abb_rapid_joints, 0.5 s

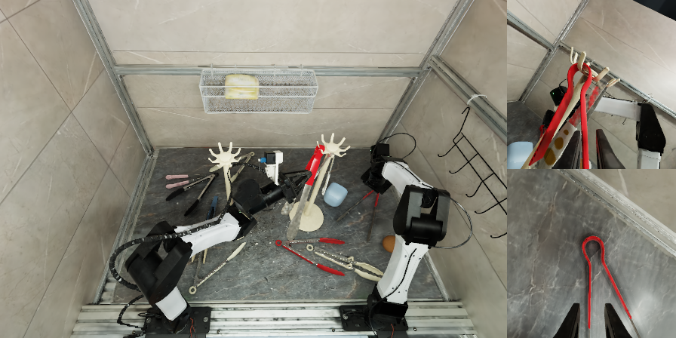R joints -10 120 93 -43 18 38, 462 -443 73, 27 -37 -89, -79 -61 1, 25. L joints -44 94 56 54 20 -40, 313 -80 345, 40 -88 27, -81 -20 56, 15. Camera -115 85 886, 64 -2 -77, -1 -100 1
T_ROB_R: MoveAbsJ [-10.0,120.2,93.3,-42.7,18.2,38.4], vmax, fine, tool0;
T_ROB_R: g_MoveTo 25.0;
T_ROB_L: MoveAbsJ [-44.0,94.2,56.3,53.6,20.4,-40.3], vmax, fine, tool0;
T_ROB_L: g_MoveTo 15.4;

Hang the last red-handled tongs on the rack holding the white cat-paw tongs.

T_ROB_R: MoveAbsJ [-10.1,121.0,92.9,-41.4,18.1,38.1], vmax, fine, tool0;
T_ROB_R: g_MoveTo 25.2;
T_ROB_L: MoveAbsJ [-44.0,94.0,56.3,53.8,20.4,-40.3], vmax, fine, tool0;
